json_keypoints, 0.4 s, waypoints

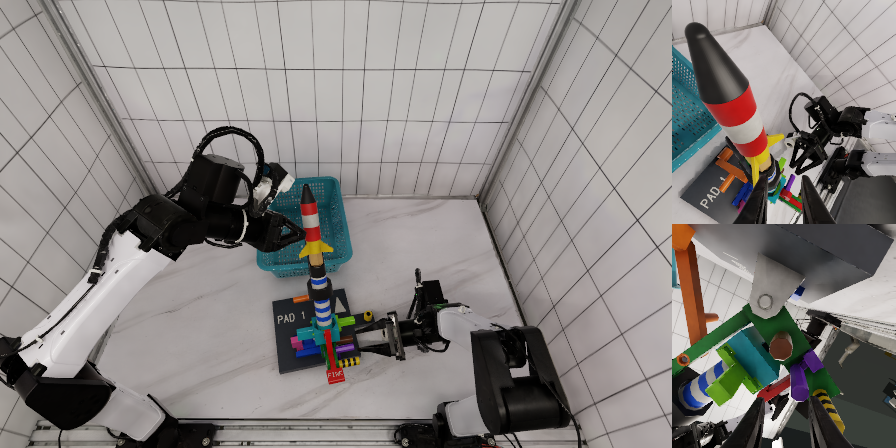R 184 -122 115, -7 97 -23, -88 -17 -44, 32. L 286 14 376, 31 -75 -59, -65 -62 45, 21. Camera -123 -60 886, 65 0 -76, 0 -100 0
{"right": {"points": [192.3, -238.1, 143.2, 207.2, -117.3, 126.7, 161.7, -125.9, 103.9]}, "left": {"points": [248.9, 103.6, 446.3, 272.6, 1.0, 385.2, 299.4, 26.6, 366.6]}}

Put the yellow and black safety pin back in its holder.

{"right": {"points": [160.8, -263.1, 159.2, 174.9, -142.1, 138.1, 119.2, -153.2, 120.9]}, "left": {"points": [219.5, 67.1, 415.5, 233.3, -16.4, 329.6, 249.5, -1.9, 321.3]}}
